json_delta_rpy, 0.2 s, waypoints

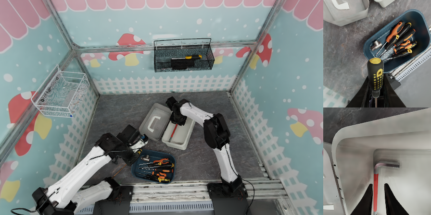R 409 -76 45, 17 -7 -98, -41 -91 -1, 25. L 141 186 169, 13 -16 -98, -75 -66 0, 27. Camera -109 42 890, 62 -1 -79, -3 -100 -1

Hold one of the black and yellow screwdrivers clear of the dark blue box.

{"right": {"position": {"x": -1.6, "y": -8.6, "z": 1.9}, "rotation": {"roll": -1.4, "pitch": -0.2, "yaw": -1.0}, "grip": 0.28}, "left": {"position": {"x": 27.6, "y": 51.4, "z": -11.9}, "rotation": {"roll": 3.9, "pitch": 3.0, "yaw": 3.2}, "grip": 0.00}}
